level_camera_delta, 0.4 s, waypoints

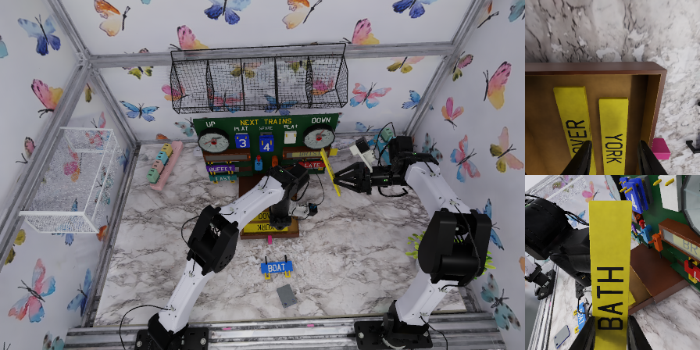R 205 715 477, -94 30 14, 27 45 85, 29. L 37 889 425, 0 100 -1, 3 -1 -100, 39. Camera 945, -2 82 57, 100 2 0

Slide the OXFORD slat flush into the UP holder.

R500500500501500500489 L500485501501500499499
